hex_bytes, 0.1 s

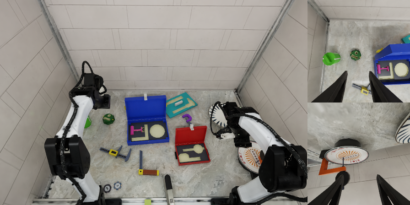R 460 739 393, 59 81 0, 18 -13 97, 72. L -262 666 560, -1 85 53, 100 0 3, 49. Camera 886, 1 76 65, 100 -1 0

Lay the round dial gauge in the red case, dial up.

7D27B48187FE7BC7CD367800800800800800800728
